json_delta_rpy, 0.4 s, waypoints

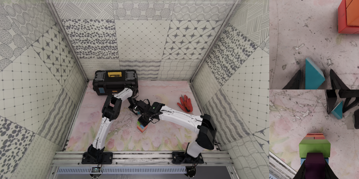R 208 -7 145, 18 17 -97, 70 -72 0, 29. L 345 22 22, -38 -41 -83, -74 67 1, 51. Camera -117 61 903, 63 -1 -78, -1 -100 1

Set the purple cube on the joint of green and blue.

{"right": {"position": {"x": -1.0, "y": 0.0, "z": 0.0}, "rotation": {"roll": -0.1, "pitch": 0.0, "yaw": 0.0}, "grip": 0.69}, "left": {"grip": 0.23}}
